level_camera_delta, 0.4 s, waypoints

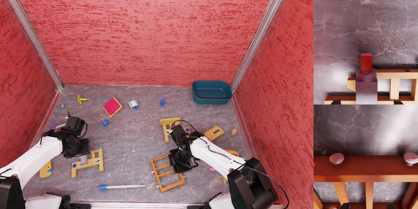R 98 819 292, -24 97 -9, 34 0 -94, 32. L -335 808 364, -6 97 24, 97 0 24, 49. Camera 872, 2 78 63, 100 -2 0

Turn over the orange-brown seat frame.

R485536493501500500499 L500500500500500500499
